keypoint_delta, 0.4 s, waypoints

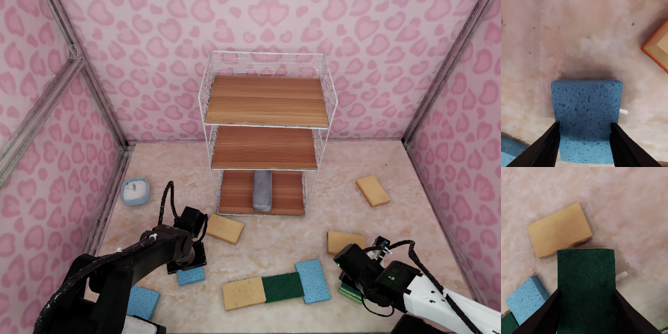R 295 828 292, 15 87 47, 87 11 -49, 58. L -193 866 344, -7 98 18, 96 2 27, 61. Camera 885, -1 77 64, 100 1 0

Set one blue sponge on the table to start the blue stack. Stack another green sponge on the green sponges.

R499498502536502483467494522 L501498501464499494541501516
